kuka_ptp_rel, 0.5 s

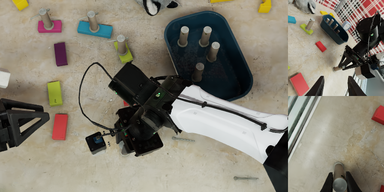R joints 52 108 72 -41 -24 -61, 187 47 60, -19 43 -88, 91 42 1, 20. L joints 18 64 34 -45 71 31, 224 208 168, 37 -87 -32, -59 -49 64, 37. Camera -2 0 853, 36 0 -93, 0 -100 0

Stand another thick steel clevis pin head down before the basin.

R: PTP_REL {A1 0.03, A2 -0.03, A3 -0.05, A4 0.48, A5 -0.10, A6 0.06}
R: GRIP(0.0)
L: GRIP(36.0)
